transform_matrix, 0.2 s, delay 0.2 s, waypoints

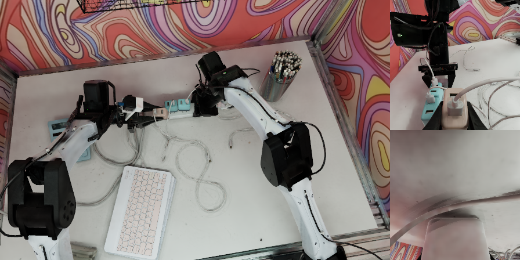R 512 -59 16, 9 45 -89, -100 1 -10, 40. L 469 54 112, -7 -99 -11, -99 9 -14, 26. Camera 149 -10 792, 35 -5 -94, -15 -99 0
right matrix: 0.034 -0.995 0.093 0.512 -0.893 0.012 0.449 -0.059 -0.448 -0.099 -0.888 0.016; gripper: 0.040
left matrix: -0.147 -0.987 -0.071 0.469 -0.097 0.086 -0.992 0.054 0.984 -0.139 -0.109 0.112; gripper: 0.026

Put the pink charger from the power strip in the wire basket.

right matrix: 0.045 -0.994 0.097 0.513 -0.890 0.004 0.455 -0.058 -0.453 -0.107 -0.885 0.019; gripper: 0.074
left matrix: -0.328 -0.945 0.014 0.445 -0.128 0.030 -0.991 0.060 0.936 -0.327 -0.131 0.134; gripper: 0.000
